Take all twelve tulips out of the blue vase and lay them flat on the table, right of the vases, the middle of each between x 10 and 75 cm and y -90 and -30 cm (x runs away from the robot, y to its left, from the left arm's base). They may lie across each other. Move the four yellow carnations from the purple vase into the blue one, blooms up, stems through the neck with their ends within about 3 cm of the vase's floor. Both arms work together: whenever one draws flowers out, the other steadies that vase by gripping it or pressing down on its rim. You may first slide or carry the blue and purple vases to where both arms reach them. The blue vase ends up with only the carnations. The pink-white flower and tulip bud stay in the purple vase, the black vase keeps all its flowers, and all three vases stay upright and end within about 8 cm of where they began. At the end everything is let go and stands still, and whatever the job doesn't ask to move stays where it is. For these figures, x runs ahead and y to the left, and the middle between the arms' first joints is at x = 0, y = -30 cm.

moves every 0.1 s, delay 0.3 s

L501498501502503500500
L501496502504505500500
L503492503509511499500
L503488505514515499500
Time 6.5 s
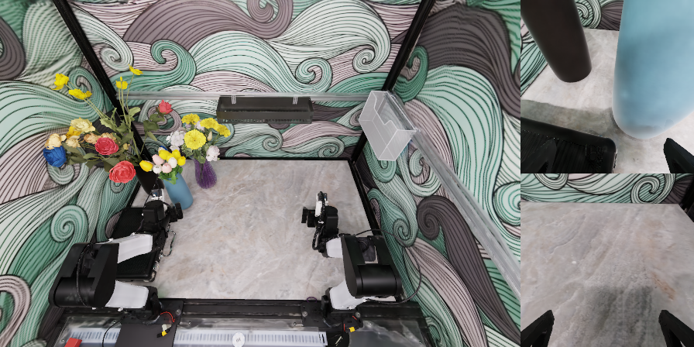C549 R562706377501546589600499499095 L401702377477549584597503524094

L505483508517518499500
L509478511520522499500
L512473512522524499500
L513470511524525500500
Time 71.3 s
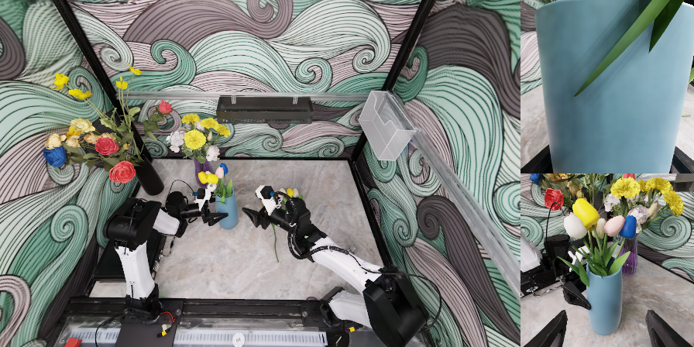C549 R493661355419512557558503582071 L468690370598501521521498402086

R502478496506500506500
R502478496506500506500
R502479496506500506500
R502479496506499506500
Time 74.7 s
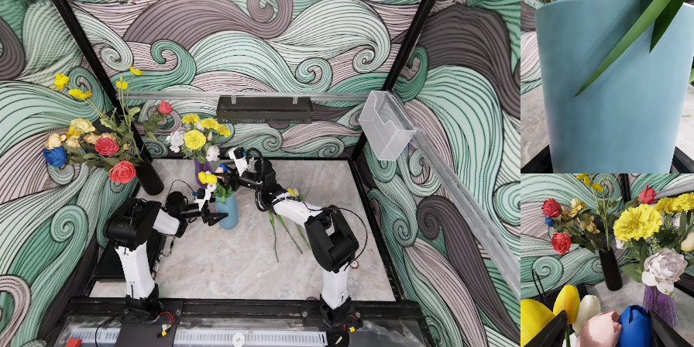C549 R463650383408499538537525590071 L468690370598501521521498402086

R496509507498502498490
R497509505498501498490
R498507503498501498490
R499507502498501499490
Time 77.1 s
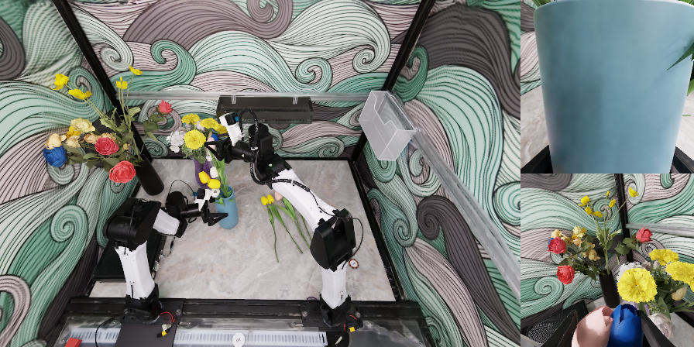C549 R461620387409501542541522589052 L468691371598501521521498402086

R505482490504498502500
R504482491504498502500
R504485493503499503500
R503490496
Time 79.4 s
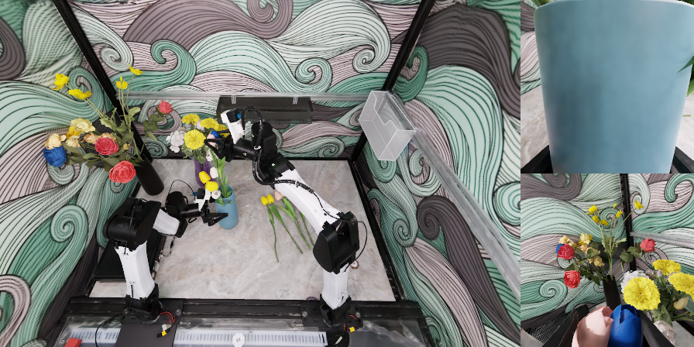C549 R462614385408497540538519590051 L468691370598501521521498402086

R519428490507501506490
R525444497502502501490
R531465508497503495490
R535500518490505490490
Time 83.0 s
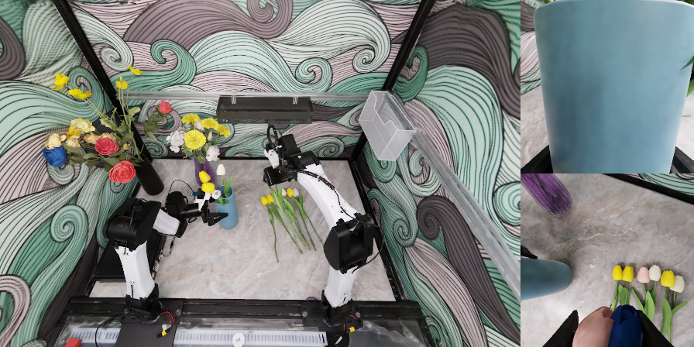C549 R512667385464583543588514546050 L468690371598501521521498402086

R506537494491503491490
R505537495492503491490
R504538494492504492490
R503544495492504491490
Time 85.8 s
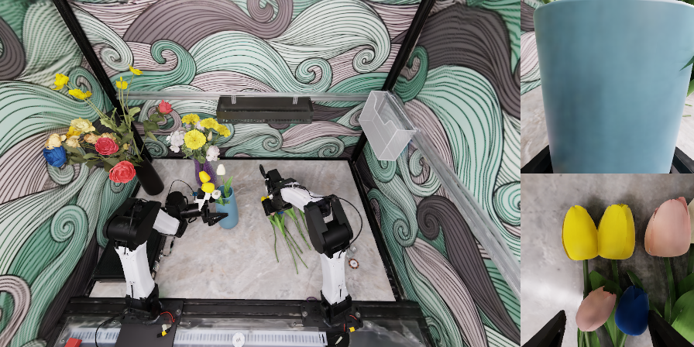C549 R518714380489596525593501536073 L468690371598501521521498402086

R481451489522488517500
R477455489523488518500
R475451490525487519500
R471446490527487520500
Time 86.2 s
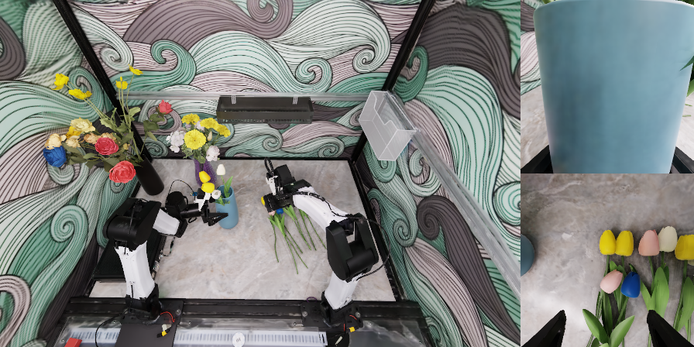C549 R516695376474588541590507543073 L468690371598501521521498402086

R471443491528487520500
R471443490528487520500
R472442490529487520500
R472442488529487521500
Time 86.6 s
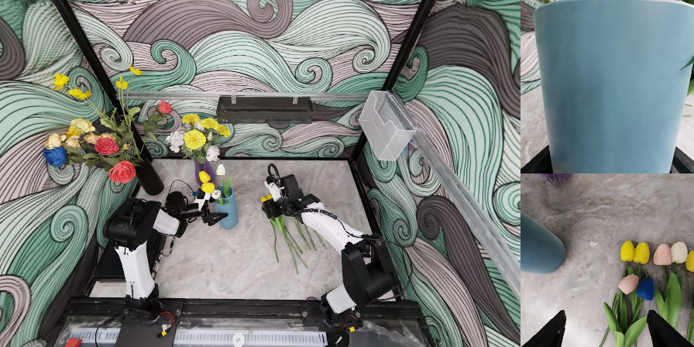C549 R512688369458575551584511553073 L468690371598501521521498402086

R473440486529488521500
R474438486529488521500
R474436485529488522500
R476436484529488522500
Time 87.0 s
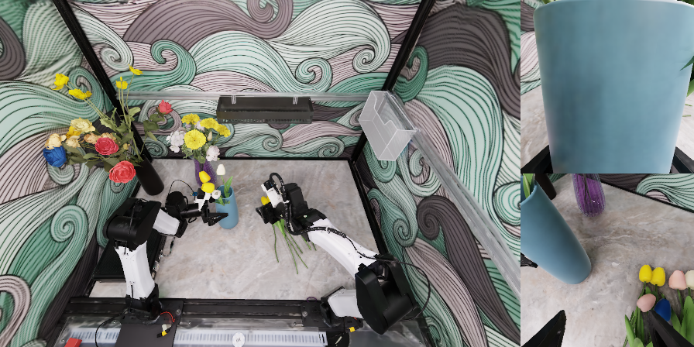C549 R505680364442556559576512564073 L468690371598501521521498402086

R477436482529488522500
R480439482527489521500
R483440483525491519500
R488447487521493516500
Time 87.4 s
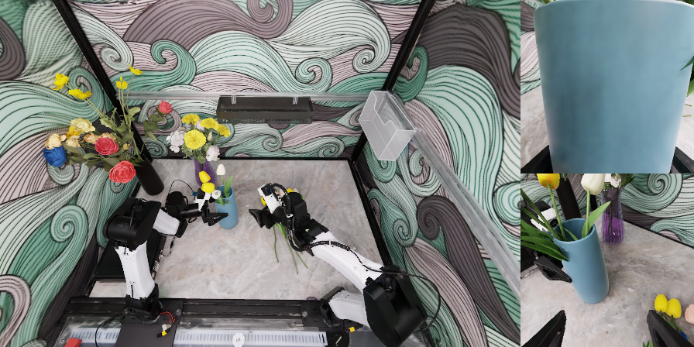C549 R498671359428534561567508574073 L468690371598501521521498402086

R492452489518494514500
R496461492514496511500
R498468493510497509500
R499473494508498507500
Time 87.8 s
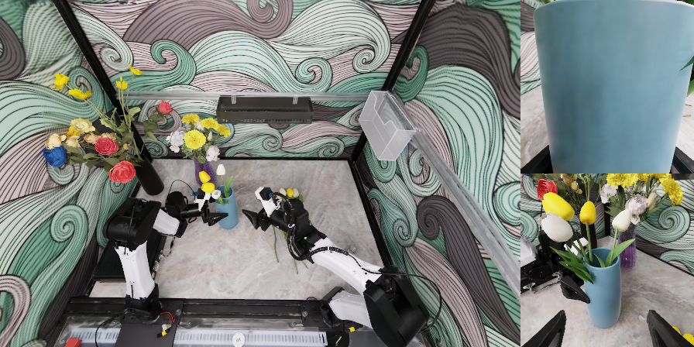C549 R493663355421515559560504580073 L468690371598501521521498402086

R500476494507498506500
R500478494507498505500
R501478495506498505500
R501481495505498505500
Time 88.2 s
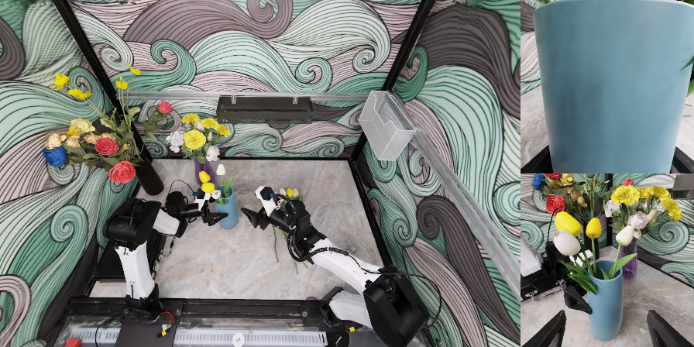C549 R492660355419509558559502581073 L468690371598501521521498402086

R501487497504499503500
R500493499
hold
hold
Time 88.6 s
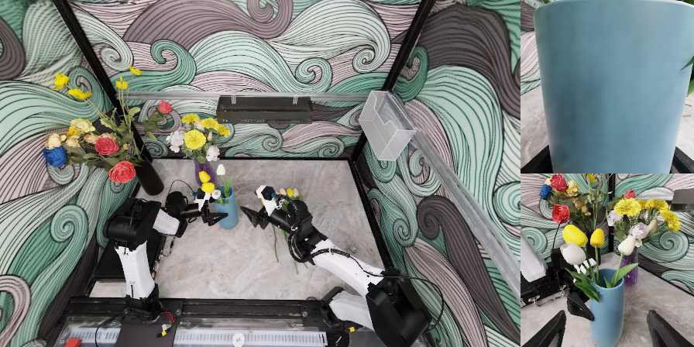C549 R492655354418504557557500582073 L468690371598501521521498402086

hold
R494500499503500498500
R487500497506499496500
R475498495511498492495
R468497497515499490495
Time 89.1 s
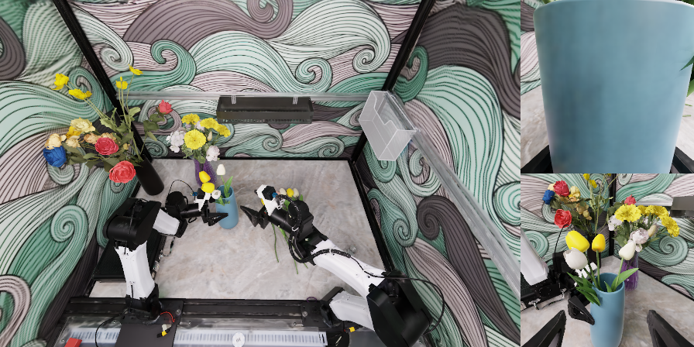C549 R492654353418502557557500582073 L468690371598501521521498402086

R463494500519500488490
R462491502521500488490
R464490510518502491490
R466491518513503494492
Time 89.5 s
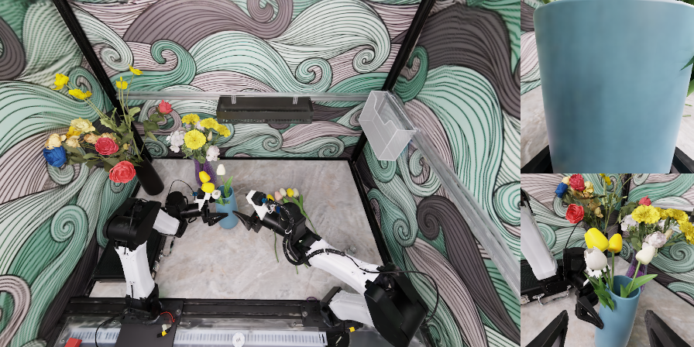C549 R484655349415503552551489585067 L468690371598501521521498402086

R468494523509504496495
R470495525506504498500
R473495523504503499500
R475495521503502500500
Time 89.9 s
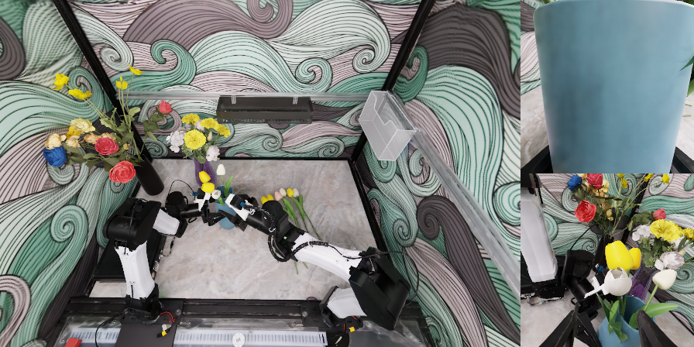C549 R471654350413504550547472584053 L468690371598501521521498402086

R484495515502502500500
R491496509
R496497505502502500495
R496498505502502500495
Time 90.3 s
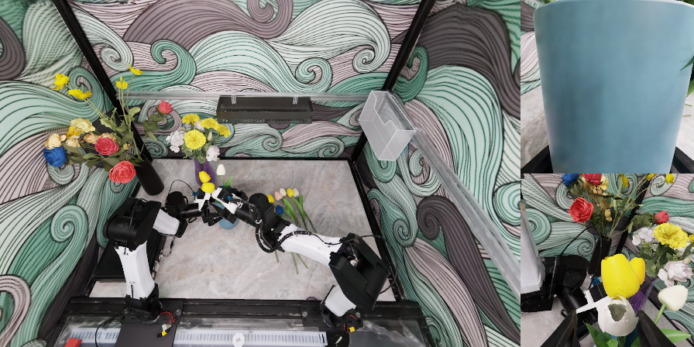C549 R463654356414504551548470582053 L468690371598501521521498402086

R496497505502502500490
R497498505501502500490
R497499504501501500490
R498499503501501500490
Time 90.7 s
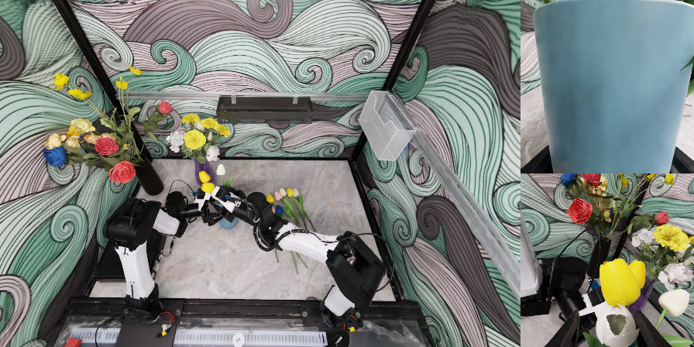C549 R462653357414503551548469582047 L468690371598501521521498402086

R499500502500500500490
R499501500500500500490
R499502499499499500490
R499502498499498499490
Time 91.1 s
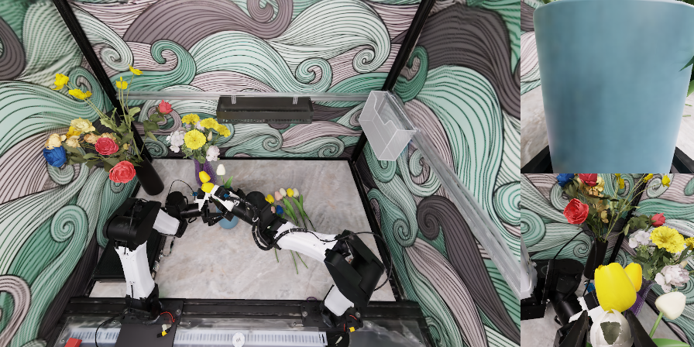C549 R462653358415502553550468581031 L468690371598501521521498402086

R499502498499499499490
R499502498499499499495
R499502498499499499495
R499492497499499500495
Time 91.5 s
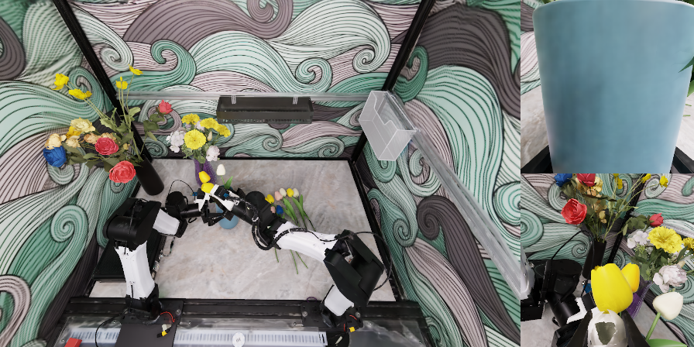C549 R462652359416502554551468580025 L468690370598501521521498402086

R498481495499499500505
R499464495498499500500
R501448495498499501500
R504433496497500502500
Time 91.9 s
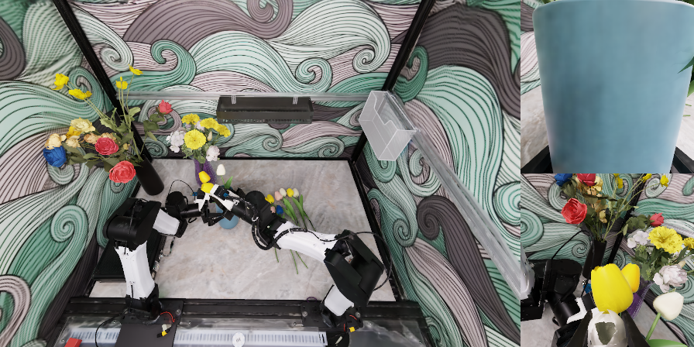C549 R461652359416503554550468580025 L468690370598501521521498402086

R507428496496500503500
R509432497494501502500
R510442499492501500500
R510457500492502499500
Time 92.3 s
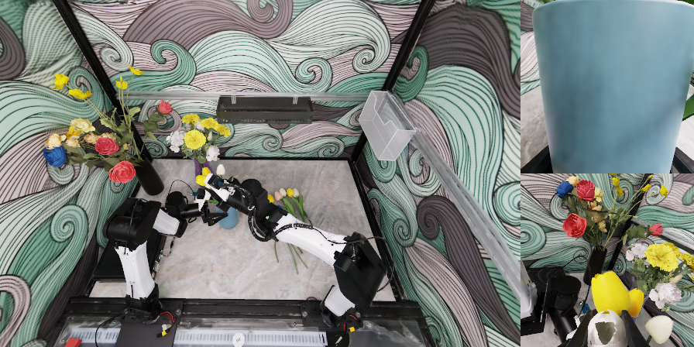C549 R459637359415503552549469582025 L468690371598501521521498402086

R509470501492502498500
R507494503492502496500
R505509506493502496500
R504516507494503496500
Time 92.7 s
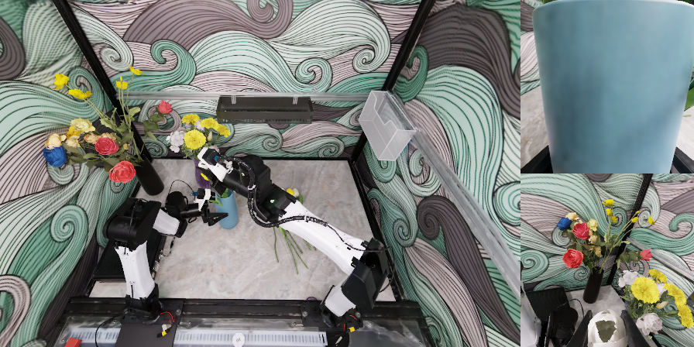C549 R459614357414500551549473583025 L468691371598501521521498402086

R503514508495503497500
R504510507496503498500
R505506506497503499500
R504504506498503500500
